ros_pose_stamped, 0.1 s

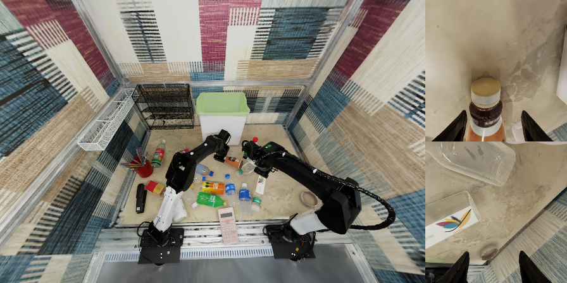R 276 -230 155, 25 -44 -86, 71 -52 47, 57. L 430 -24 42, 22 -29 -93, 85 -41 33, 61. Camera -44 56 795, 62 -1 -78, -3 -100 -1
right_pose: {position: {x: 0.2760, y: -0.2305, z: 0.1552}, orientation: {x: 0.873, y: 0.412, z: 0.022, w: 0.261}}
right_gripper: {position: 0.0567}
left_pose: {position: {x: 0.4302, y: -0.0244, z: 0.0416}, orientation: {x: 0.840, y: 0.511, z: 0.017, w: 0.184}}
left_gripper: {position: 0.0606}

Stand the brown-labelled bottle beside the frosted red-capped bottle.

right_pose: {position: {x: 0.2732, y: -0.2271, z: 0.1582}, orientation: {x: 0.882, y: 0.402, z: 0.034, w: 0.243}}
right_gripper: {position: 0.0558}
left_pose: {position: {x: 0.4256, y: -0.0238, z: 0.0206}, orientation: {x: 0.842, y: 0.513, z: 0.010, w: 0.168}}
left_gripper: {position: 0.0593}
